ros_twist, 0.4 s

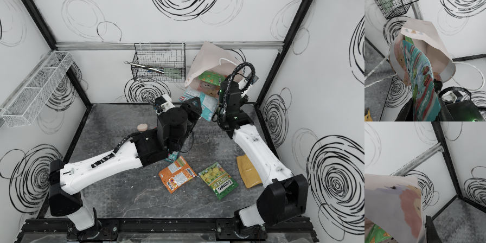R 449 -291 406, 89 -45 -10, -44 -78 -45, 3. L 313 -109 443, 92 -40 -6, -5 -25 97, 28. Camera -128 -61 879, 64 0 -77, -1 -100 0

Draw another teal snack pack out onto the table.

right_twist: {linear: {x: -0.001, y: 0.000, z: 0.001}, angular: {x: 0.00, y: 0.00, z: 0.00}}
right_gripper: {position: 0.001}
left_twist: {linear: {x: -0.002, y: -0.003, z: 0.001}, angular: {x: 0.00, y: 0.00, z: 0.00}}
left_gripper: {position: 0.025}
